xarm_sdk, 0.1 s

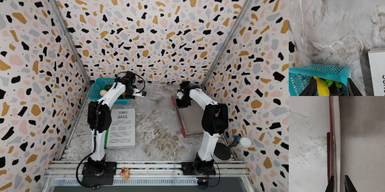R 411 -252 88, 15 1 -99, 10 -100 0, 17. L 471 114 157, 37 -24 -90, -89 17 -41, 45. Camera -136 54 862, 65 -2 -76, 0 -100 2
right.set_servo_cartesian([410.6, -252.2, 88.0, 180.0, -8.9, 5.6])
right.set_gripper_position(135)
left.set_servo_cartesian([470.8, 113.8, 156.7, -155.3, -8.7, -105.0])
left.set_gripper_position(367)

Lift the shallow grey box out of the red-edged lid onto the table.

right.set_servo_cartesian([415.2, -261.8, 101.0, 180.1, -11.0, 5.6])
right.set_gripper_position(477)
left.set_servo_cartesian([447.9, 84.3, 165.5, -156.3, -12.9, -103.2])
left.set_gripper_position(374)
